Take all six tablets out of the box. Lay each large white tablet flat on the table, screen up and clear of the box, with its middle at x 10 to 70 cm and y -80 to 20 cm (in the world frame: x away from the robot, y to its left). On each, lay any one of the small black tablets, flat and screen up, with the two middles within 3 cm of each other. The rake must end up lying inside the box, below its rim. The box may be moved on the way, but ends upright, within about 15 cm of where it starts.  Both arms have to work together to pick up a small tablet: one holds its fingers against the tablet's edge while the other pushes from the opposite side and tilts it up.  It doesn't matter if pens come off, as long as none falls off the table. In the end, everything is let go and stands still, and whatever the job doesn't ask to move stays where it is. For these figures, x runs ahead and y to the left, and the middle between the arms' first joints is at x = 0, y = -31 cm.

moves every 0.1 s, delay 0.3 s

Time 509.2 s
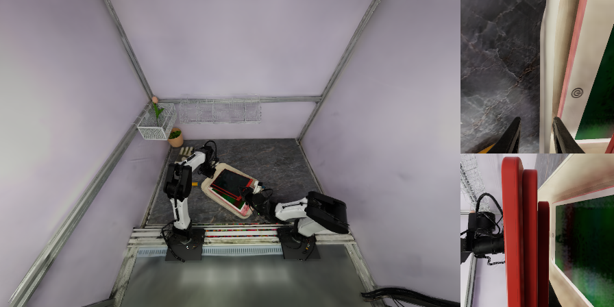C551 R514690339440526576521596484015 L467709363510599496584489447030

R528466500508490509490 L498499500
R530473498506489506490 L498499500
R530476496506487505490 L498499499
R529478494506486504490 L498498499500500502500
R527480493507484503490 L498499499
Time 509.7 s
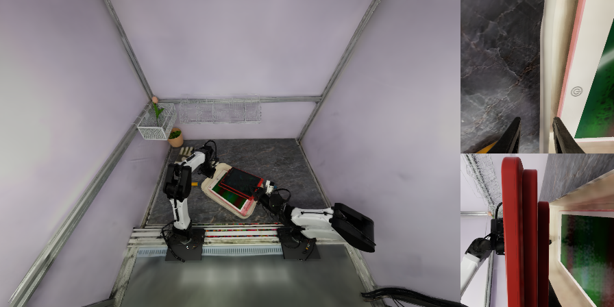C551 R533684340436519574515598488015 L467708363510599496584489447030

R526479492508484502490 L499499500
R525478492509483502490 L499498500
R526477491510483501490 L499498500
R511477488511483501490 L499498501
R507478488511483500490 L500498501
